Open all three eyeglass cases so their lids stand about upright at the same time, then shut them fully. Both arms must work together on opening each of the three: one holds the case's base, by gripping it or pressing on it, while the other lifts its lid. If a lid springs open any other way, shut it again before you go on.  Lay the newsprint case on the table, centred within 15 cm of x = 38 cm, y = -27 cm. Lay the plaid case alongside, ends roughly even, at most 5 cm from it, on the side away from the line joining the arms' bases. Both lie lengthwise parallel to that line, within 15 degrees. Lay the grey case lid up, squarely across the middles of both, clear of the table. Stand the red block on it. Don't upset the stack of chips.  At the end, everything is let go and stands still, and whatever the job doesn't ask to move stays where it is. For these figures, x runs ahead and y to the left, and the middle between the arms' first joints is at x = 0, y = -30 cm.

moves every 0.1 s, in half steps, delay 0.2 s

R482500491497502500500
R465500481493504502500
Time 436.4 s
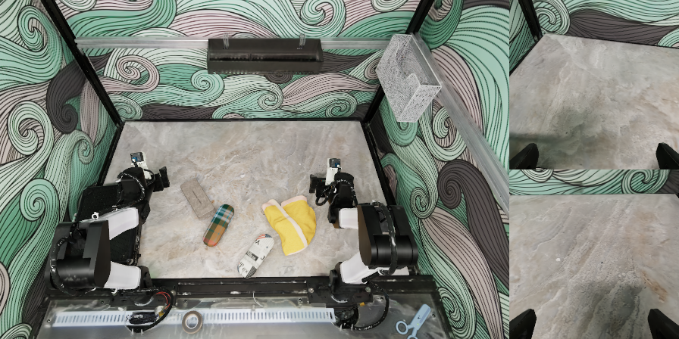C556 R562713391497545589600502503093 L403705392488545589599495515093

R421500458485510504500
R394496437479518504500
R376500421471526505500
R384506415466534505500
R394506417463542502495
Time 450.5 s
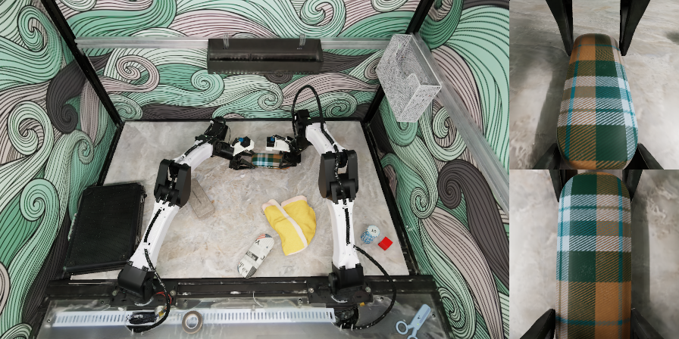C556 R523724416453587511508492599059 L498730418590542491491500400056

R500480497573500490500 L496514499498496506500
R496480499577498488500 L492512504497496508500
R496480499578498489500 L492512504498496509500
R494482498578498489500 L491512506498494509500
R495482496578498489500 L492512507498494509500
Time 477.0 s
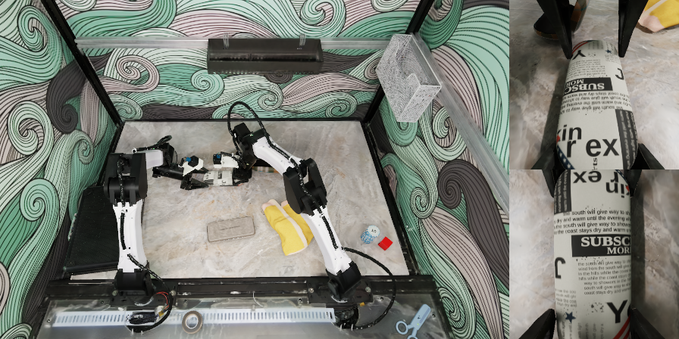C556 R477725397459591500501501600060 L451730396591542498498500400057

R496484499560500500500 L498510499
R497482498570500500500 L498510499
R494482498574498501500 L494510501
R488482499577496501500 L490510503499498504500
R486484499578496499500 L489510504498498506500
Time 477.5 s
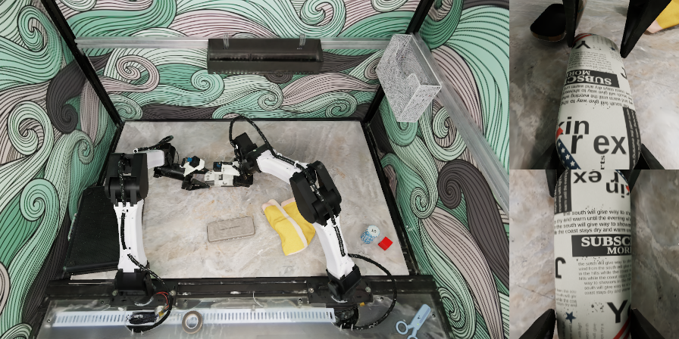C556 R478723394460586531502467594060 L453730396591541497497500400058

R485486496581494499500 L489510504498496506500
R485486496582494497500 L488510503498496506500
R485488494584494496500 L488510503498496506500
R486490492584494496500 L488510503498496506506
R486492492579494495500 L488510503498496506500
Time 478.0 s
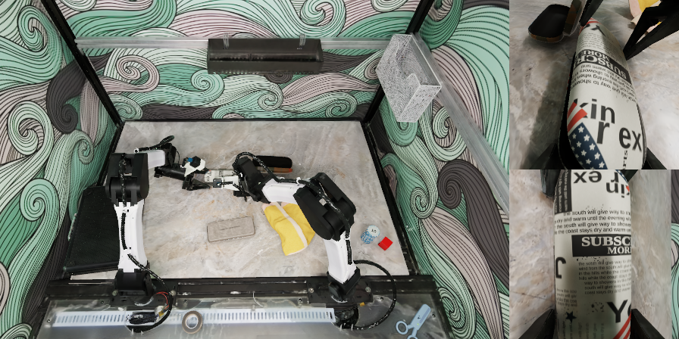C556 R478720392460563567503428569060 L453730396591541497496500400060

R484494491571494496500 L489510502498496506500
R485498494552494497500 L489510502498498506500
R486502495537494498500 L490510500
R489504494522494497500 L490510500
R491506496514496498500 L491510498499498504506
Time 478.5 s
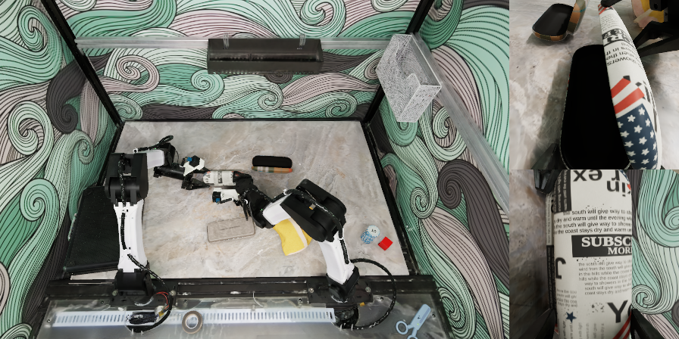C556 R478718390461536585501408539061 L452730397591542498498500400057

R492506494510496500500 L492510497
R492510494507496500500 L495510496
R492510494507496500500 L495510496
R492508494504496501500 L494510495
R494508495 L494510495
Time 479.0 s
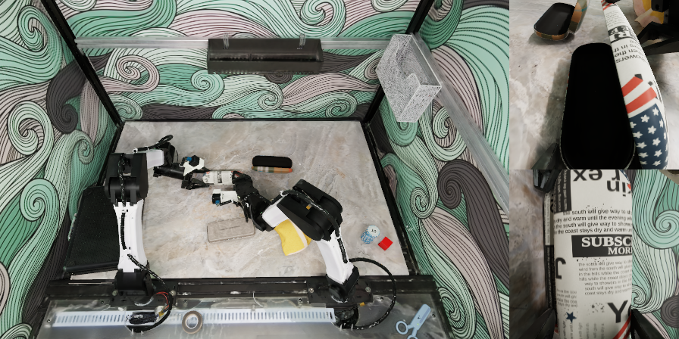C556 R477718391460531586499406534061 L452730397591542498498500400057

R495508494 L495510494
R495508494 L495510494
R495508494 L495510494
R495508494 L495510494
R495508494 L495510494
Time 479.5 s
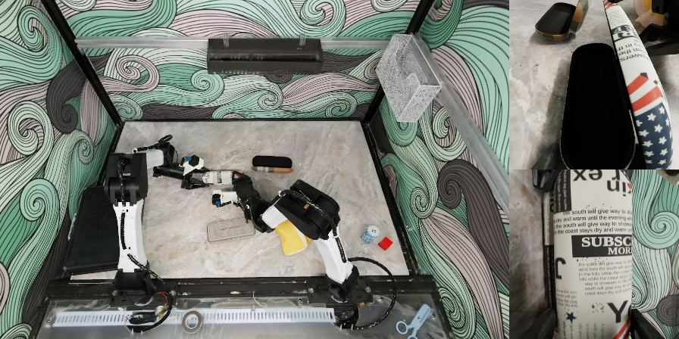C556 R477718391460530587500405532061 L452730397591542498498500400057

R495508494 L495510494
R495508494 L495510494
R496508495 L495510494
R496508495 L496510495
R496508495 L495510494
R496508495 L495510494
R496508495498498499514 L497506498
R496506495498498499509 L497504500
R500502483488500499500 L498500503
R524486485483510500500 L499498504
R527468471474512498500 L498496506
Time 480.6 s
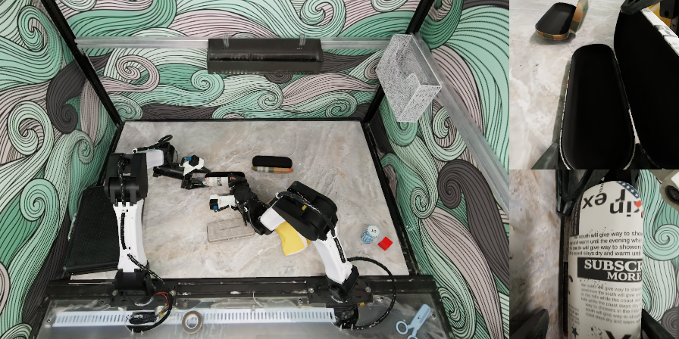C556 R473720387454532583498406535070 L452730397591542498498500400057

R528452456470512497500 L500496507
R533434437453510492500 L500496507
R544422428440508490500 L498496506
R561444403410504482510 L499496504499500502514
R567472378386500479510 L499496504499500502512
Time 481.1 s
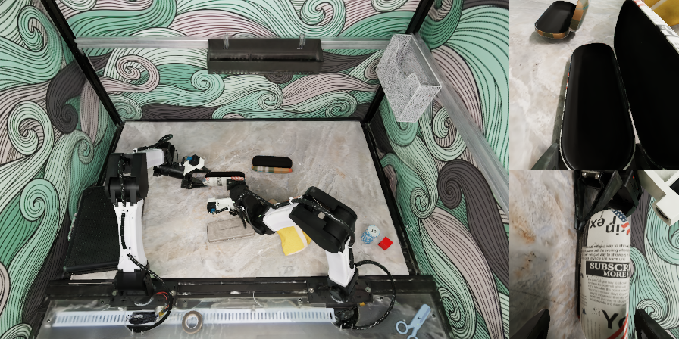C556 R473713375453552571495418556070 L452730397590543498498500400057

R581518350367494470513 L481490505499500502510
R593552332357492464508 L466484502
R593570355380494467506 L442466501498498499507
R575574384408498473500 L420446500498494496506
R554568428445500480500 L429416461499488494507
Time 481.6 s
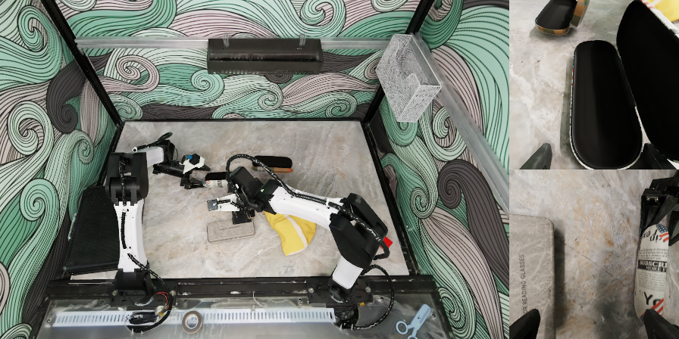C556 R479710352455588515483475595087 L449730399588547497497499400073

R537554468471502488500 L455390423502486491505
R526530495489504494500 L497378375506488489506
R520512510498506496500 L520364367516490489500
R515498519504506498500 L527402365520488490505
R516496522505506496500 L528446363518486489500
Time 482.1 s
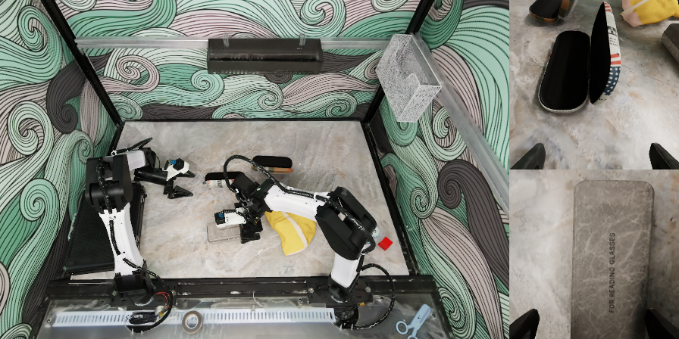C556 R484721340462592490480503598088 L439719379587549501506491401083

R517498520505506496500 L530484362517486488505
R519498522506506495500 L529500366518486489500
R517498518506504495500 L527500385521488489500
R513498512506504495500 L528498401524490488500
R510498507505502496500 L537502445524494488500
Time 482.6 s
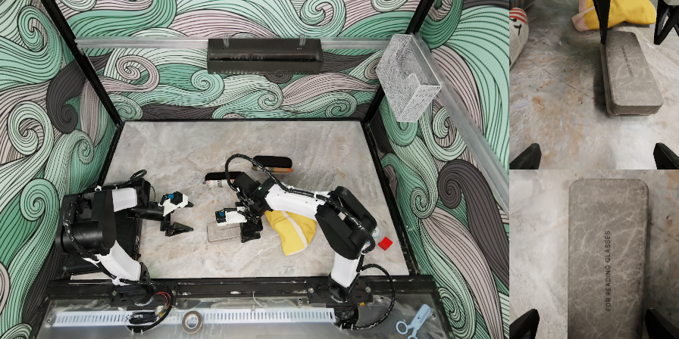C556 R484721342462592491482502598088 L444720345586550508514490402089

R508496506 L549510479521496489500
R506496502 L552510514520498487500
R502494501 L550508533520496487500
R500494500 L535492539520494487500
R498494499 L524478538521496486500
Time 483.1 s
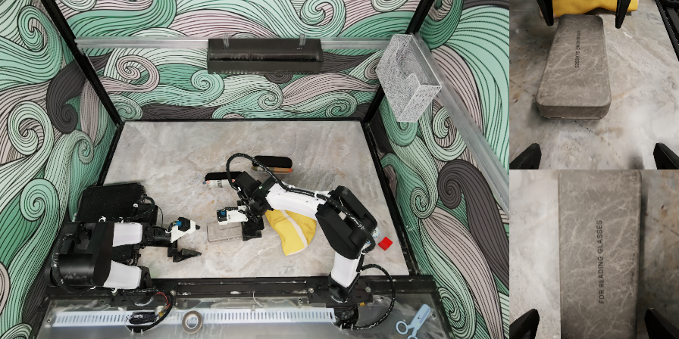C556 R486721343464593493483501598088 L452729333586551509516491402089

R498494499 L512474527516496489500
R498496499 L510474517513500490500
L510474507513504490500
L510474503511506488500
L510476500511506488500
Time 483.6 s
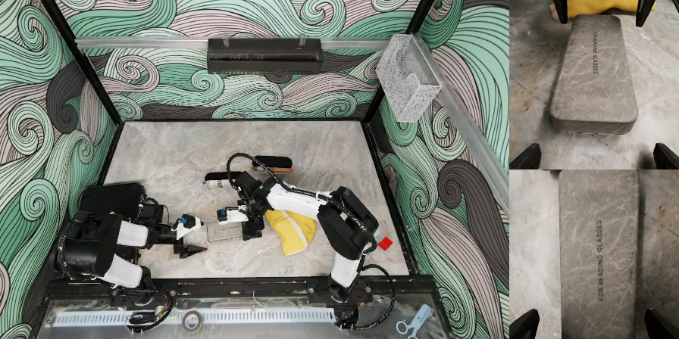C556 R486721343464593493483500599088 L453729338586549515520495402089

L510478497508506489500
L507484498506504492500
L506490499504504495500
L504496498
L501498498
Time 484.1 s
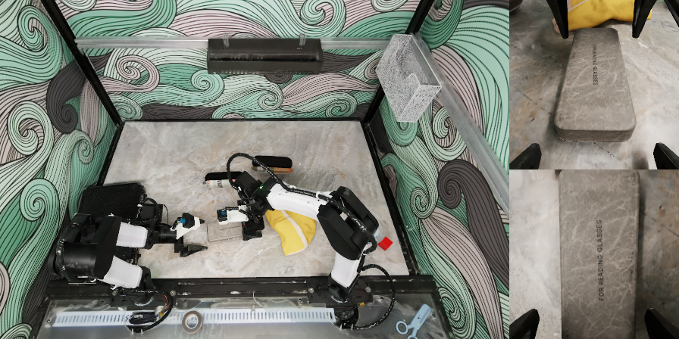C556 R486721343464593493483500599088 L454726338588545516518499402089

hold
hold
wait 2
R496512505500498500495 L511512506499500502495
R494522508500498500495 L523522510499500502495
R494524508500498500495 L523530510499500502495
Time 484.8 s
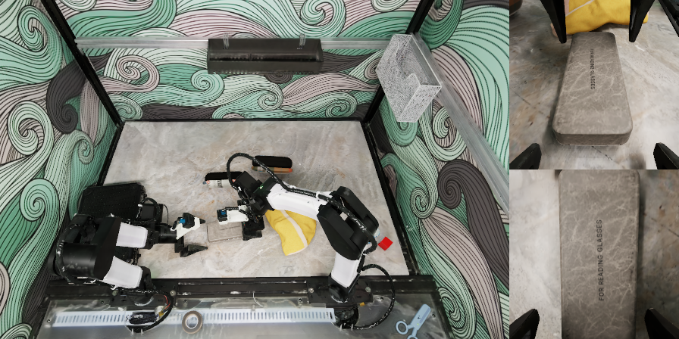C556 R486721343464593493483500599086 L455726338589544515517499401087

R495528506 L514534515
R496526505 L504526518503492502500
R498522503 L500518517505494504500
R499518502498498499495 L496516509501492506495
R499516502498498499495 L494516505498494506495
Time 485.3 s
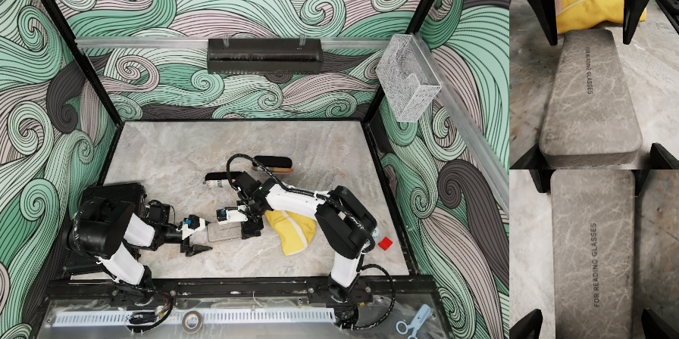C556 R485722344463593494483499599082 L459730339590542512514499401083

R500518503497498498492 L495516504498494506492
R499516502497498498492 L495516504498494506492
R499514502498498499492 L493516502498494506492
R498504503500500500492 L494516501498494506492
R498498503500500503492 L494514501497496508492
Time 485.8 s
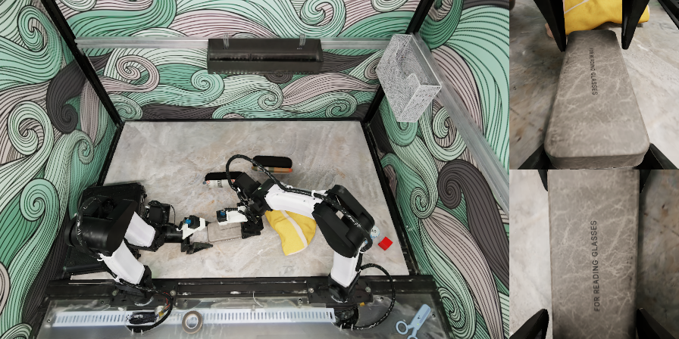C556 R485724344464593493482501598069 L459730339590541513515500401070

R499498502499500502492 L494514501497496508492
R499498502499500502495 L494514501497496508495
R499498502499500502495 L494514501497496508495
R497496500510500503506 L494514501497496508506
R498492499521500506500 L494514501497496508500
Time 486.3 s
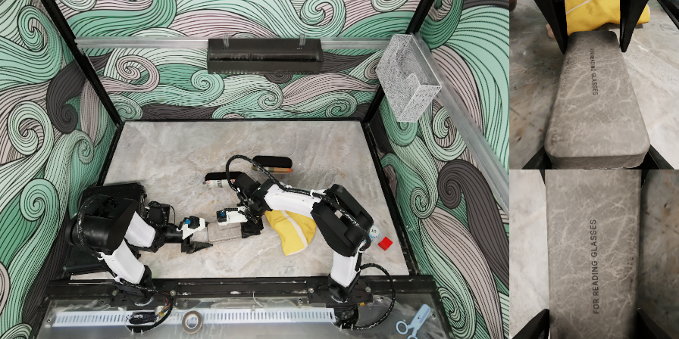C556 R485724344464593493482501598068 L459730339590541513515500401068

R500486497543500510500 L494514501497496508500
R503482500563502510500 L494514501497496508500
R502480497573502510500 L494514501497496508500
R501478498576504510500 L494514501497496508500
R502480494577504511500 L494514501497496508500
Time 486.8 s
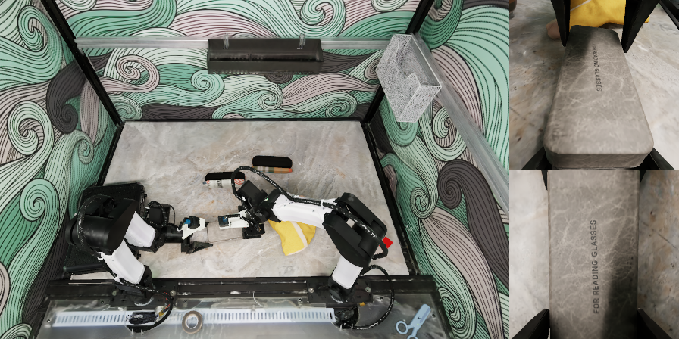C556 R485722343456588519483471594068 L459730339590541513515500401068

R503482492578504509500 L494514501497496508500
R504484491578504509500 L494514501497496508500
R504484491578504509500 L494514501495496506500
R506488489578504509500 L494514501495496506500
R504488488578502509500 L493514500495496506500
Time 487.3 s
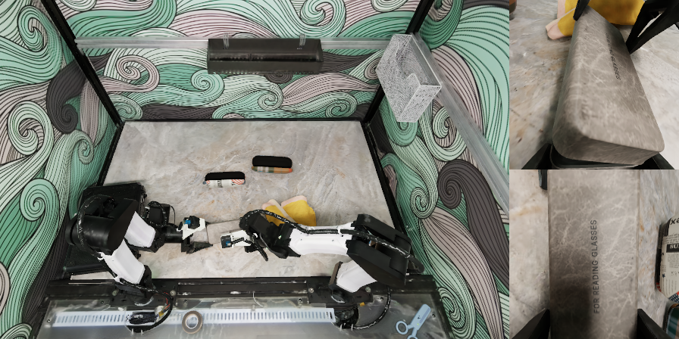C556 R486719340450568554487433573068 L459730339590541513514501401068

R504490488571502509500 L493514500494496508500
R503490490564502508500 L493514500492494507500
R500488493545500507500 L494514501492494507500
R501494496529500502500 L494514501492494507500
R500494497514498501500 L494514501492494507500
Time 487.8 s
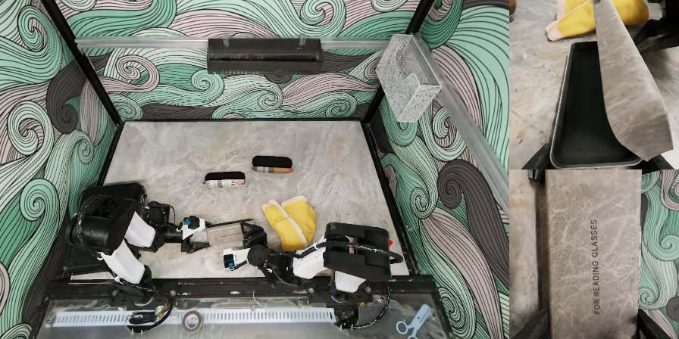C556 R486718337447535578494407537068 L459730339590541514514502401068

R500498497507498498500 L494514498492494507500
L494514498494496508500
L494514498495496506500
L494514498495496506500
L496512499495496506500
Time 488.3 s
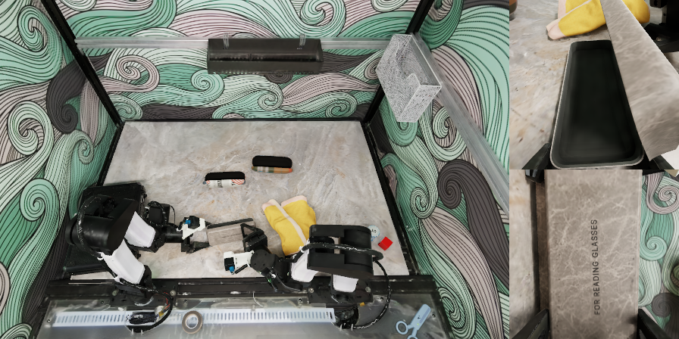C556 R486717337447531579494406533068 L459730339590541514515501401068

L496514499495496506500
L496512499495496506500
R501500498501500498514 L496510502495496506490
R501500498501500498509 L496506502495496506490
R505496481491502498505 L496502505498498506490
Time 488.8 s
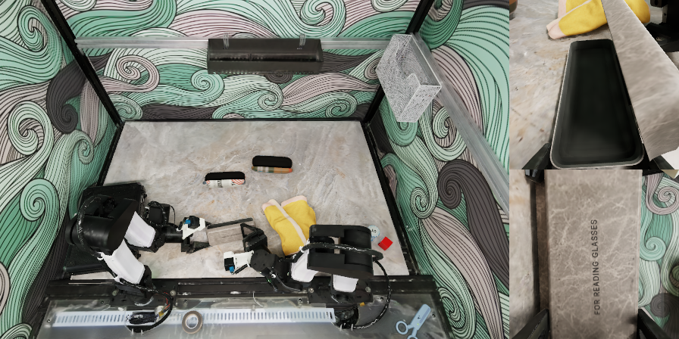C556 R486717337447531579492406532072 L459730339590541514515500401068

R509490469480504500500 L498498506498498506490
R505476451472504501500 L498498506496498505490
R502466444464508501500 L498498506496496505490
R471448448479510501500 L498498506498496503514
R448436456493512500500 L498500506498496503512
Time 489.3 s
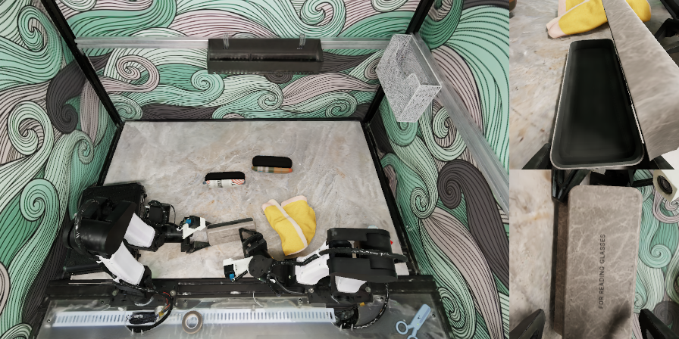C556 R483712327443540572489410541078 L459730339589543514515500401069

R431460472511514498500 L481490505497498500512
R423480489523516503500 L464484501
R445496503524516505500 L443472499497500500477
R461482508520514510500 L432462494497504498475
R476456512513512520500 L457464507490512497460
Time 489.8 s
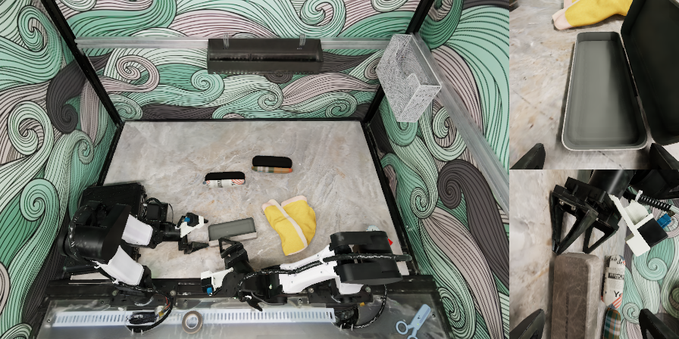C556 R470711320446539574482408536078 L453730342586548517520499402071

R479450511507512523500 L487472518481516495473
R487460510503510520500 L509480527474518495464
R493470510501510516500 L512488534471514498477
R494472508502508514500 L511488526478510496486
R492474507502508514500 L510486513486506495500
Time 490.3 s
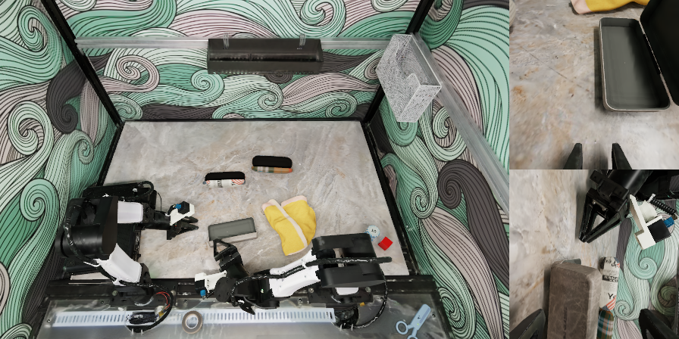C556 R468709320446534577485406532078 L446728350583555508517489402007

R492478507500506513500 L510486497492504491500
R495484504500504510500 L511484498497502490500
R498492503498504506500 L509482504501502488500
R500496503 L510480507504502488500
L511480508504502488500
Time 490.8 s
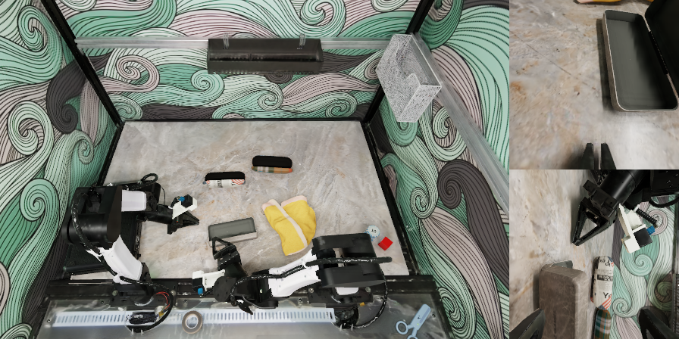C556 R467706321447531579491405531078 L446729350582558502515482403002

R503502502 L510480510504502488500
R504504501 L511480508504500488500
R503504500 L509482504503500490500
L509486502502500491500
L506490502502500494500
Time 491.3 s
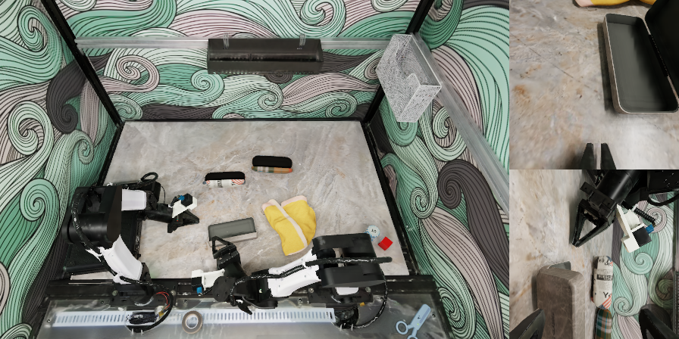C556 R467706321447530579493405532078 L447727351583556503515483403002

L504494501
hold
hold
hold
hold
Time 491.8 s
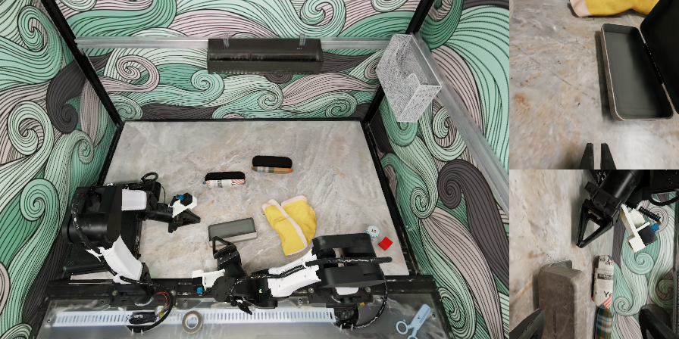C556 R467706321447531579492405532078 L448726351585553503514483402002

hold
hold
hold
hold
hold
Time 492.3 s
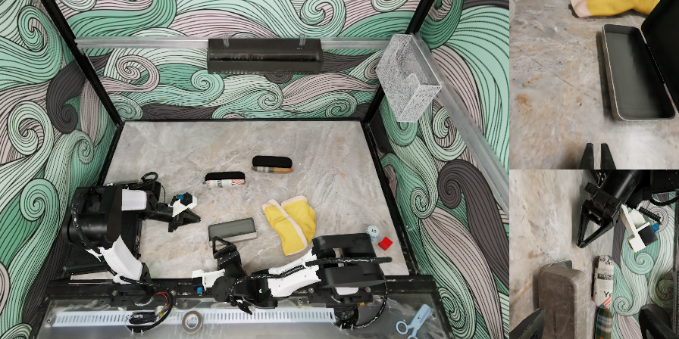C556 R467706321447531579492405532078 L448726352585553503514484402002

hold
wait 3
L514504501
L533506500
L554510501500498500500
L566510510500494500500
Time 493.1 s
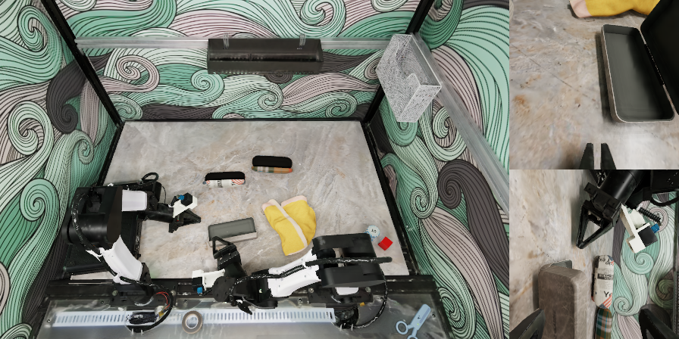C556 R467706321447531579492405532078 L450727350585553502513483402002

R504498518 L558510519502490501500
R507500533 L548506529503488502500
R502498560 L525504529503488502500
R496502578 L511502528506490502500
R487502583 L500504523505492504500
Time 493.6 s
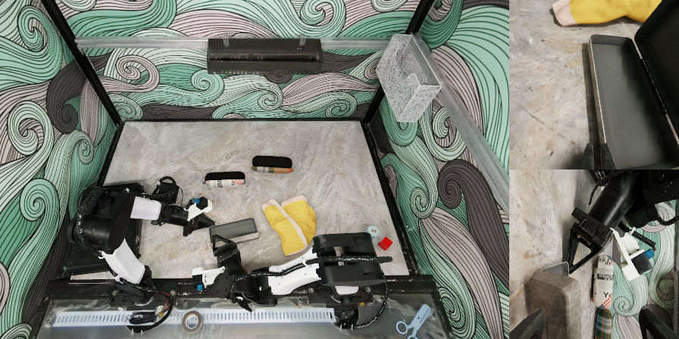C556 R467706325448531580493406532078 L462728349585553500512481403002

R484504588502494497500 L498506513503494502500
R505496576504494495500 L497506510
R523482563502492494500 L498506509
R563466553493490500500 L498504509
R600452553484488505500 L498504506
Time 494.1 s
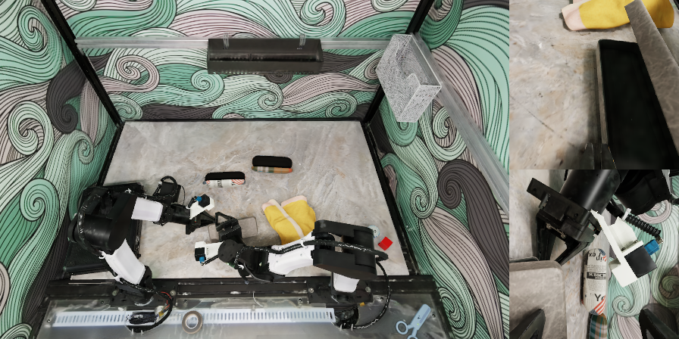C556 R468704343450531580494406533078 L462728351585553504516482403002

R621476572465484513500 L482496501
R617512584448480516500 L466490499
R610552586432472514505 L439476494
R598574569422464516505 L418460496
R587564561418460526505 L428430528505508496520
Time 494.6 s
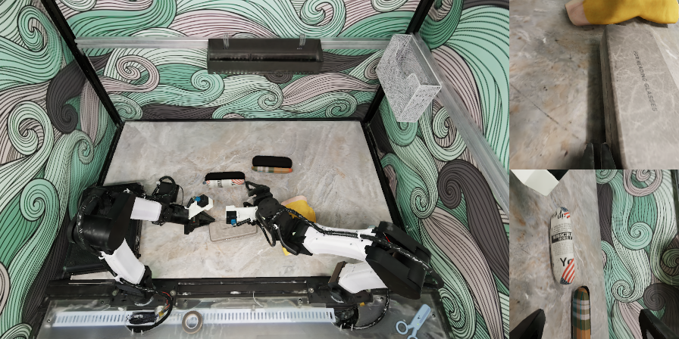C556 R499695369448540575509415552081 L456728352583555507519483403002

R575542560419458534500 L447410553506514492520
R572538560419456537500 L465394579507520490534
R576540555421456538500 L469394587503520490524
R578540549420458540506 L466432595500518490540
R583538546417462543506 L465466602500516487528
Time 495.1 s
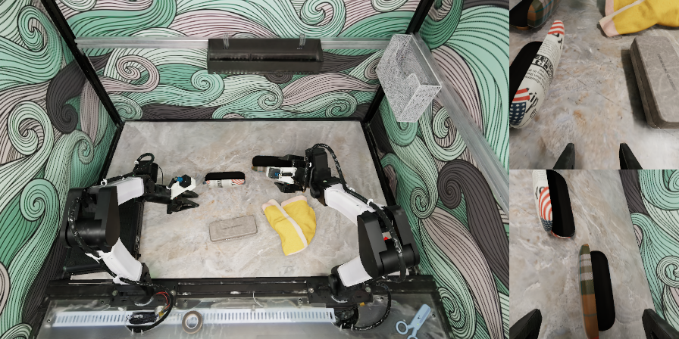C556 R521699392435556552517444581084 L445712371582556510515496401044

R582544537417466543505 L468512591497514488534
R581552529417470543500 L474538581497512488520
R549572495428474538500 L492546544497510488511
R522582471436480534500 L508544519498506489500
R489578452451486528500 L518544499497504490500
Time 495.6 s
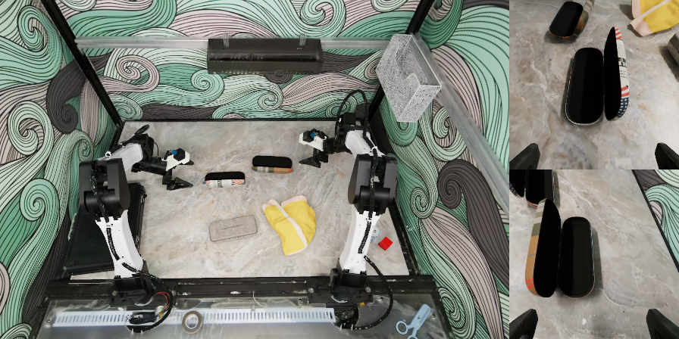C556 R545707416422558523512478597090 L439715393584554506507500400091

R466568452465490523500 L523548500499502492500
R459558461477494517500 L524546498497500490500
R456562472482496517500 L524542495494500491500
R464558478485496514500 L517522498494500491500
R472550481485498514500 L511508498496500489500
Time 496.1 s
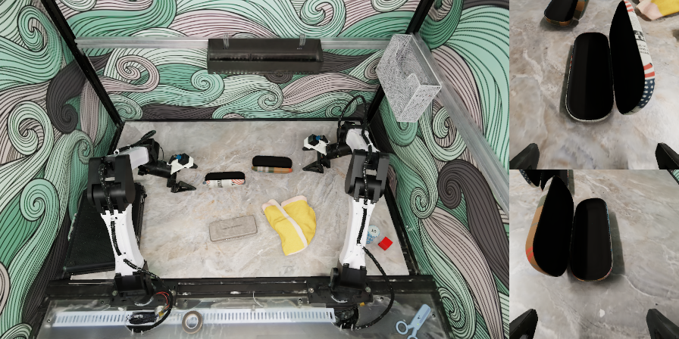C556 R544719413417555510508494600090 L441724394584554505505501400092

R480536483485500514500 L508502496494500491500
R486528479485502514500 L508502493493500490500
R484524478482502514500 L508502493493500490500
R485524476482500514500 L506502492492500491500
R486518479483500512500 L506500492493500492500
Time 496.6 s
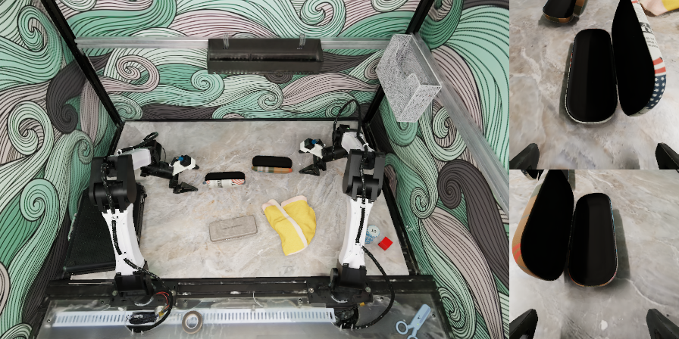C556 R542723413417555510507493599090 L442725394584553506505502400092

R486518479483500512500 L505498494495500494500
R489518479484500511500 L502496497
R489512482487500508500 L501498496
R492506487491500506500
R496502492
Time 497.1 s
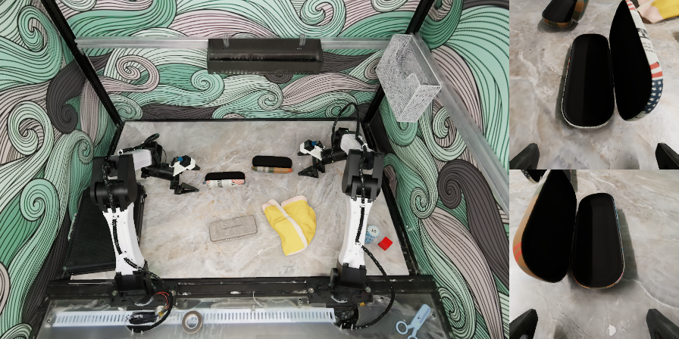C556 R540725411414551507508499600090 L443726393586550504505499400092

hold
hold
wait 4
R486508502 L514508505
R469514504 L527518508502502501500
R451514508 L546524509
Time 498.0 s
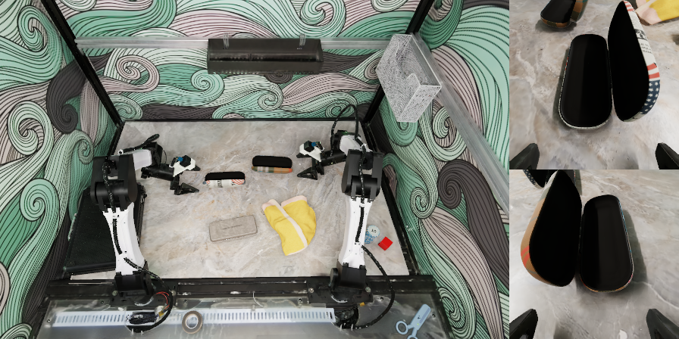C556 R540725410413550506508501600090 L443725393587550504505499400092

R439508514 L560528508
R440498520508500499500 L562524507
R447496520506502495500 L557518508
R458496519504504491500 L544512511
R468496516503504490500 L530510513
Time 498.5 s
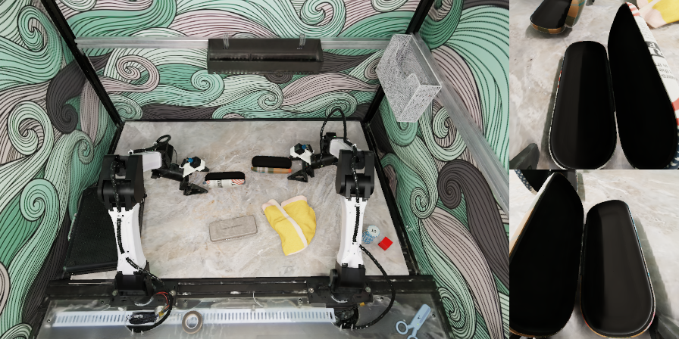C556 R529729410411546504506503600091 L454728394587550501502499400092

R487498518504504488492 L516508515500496503492
R497500520504504488492 L507506518500498503492
R503500520504502488484 L502508517502498504484
R504502521504502488488 L501506518503498502484
R503504522504502488484 L500506513503498502484
